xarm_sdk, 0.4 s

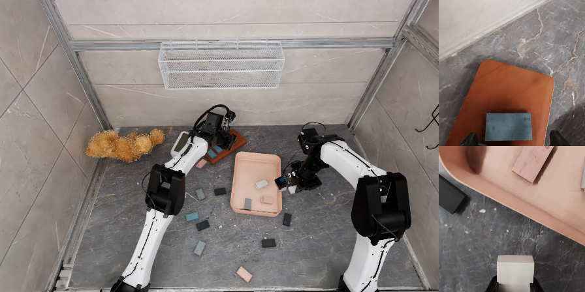R 365 -224 81, 0 15 -99, 94 35 6, 23. L 617 15 70, 59 -44 -68, -59 -81 2, 54. Camera -122 55 885, 65 0 -76, -1 -100 -1
right.set_servo_cartesian([364.6, -223.6, 80.9, 176.6, -8.2, 110.9])
right.set_gripper_position(216)
left.set_servo_cartesian([617.1, 15.2, 70.1, 178.0, -47.3, -34.5])
left.set_gripper_position(497)

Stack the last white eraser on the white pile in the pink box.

right.set_servo_cartesian([386.6, -171.2, 97.1, 179.1, -8.3, 111.7])
right.set_gripper_position(94)
left.set_servo_cartesian([580.6, 61.2, 121.0, 179.7, -40.2, -35.8])
left.set_gripper_position(416)
